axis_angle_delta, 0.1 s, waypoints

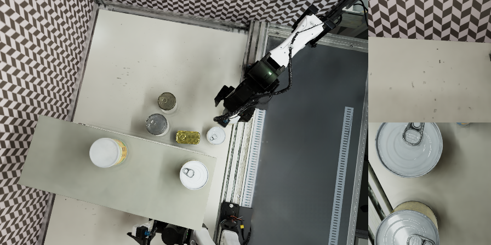R 98 -151 166, 16 34 -92, 90 -43 0, 95. L 379 316 120, 98 9 -16, 9 -100 0, 95. Camera 232 4 1038, 3 -9 -100, -98 -18 -1

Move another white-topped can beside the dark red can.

right position: -2.3 -1.9 -2.4; rotation: -0.88 0.48 -0.03 6.0; gripper: 9.5
left position: 0.0 0.0 0.0
